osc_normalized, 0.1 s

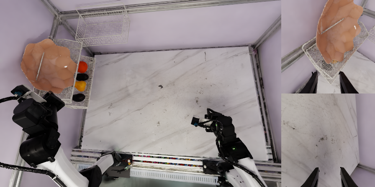R 280 -218 134, 71 18 -68, 70 -17 69, 36. L 278 465 471, 66 57 -49, 66 -75 2, 34. Camera 146 -1 977, 27 17 -95, 5 -99 -16

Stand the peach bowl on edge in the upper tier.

done
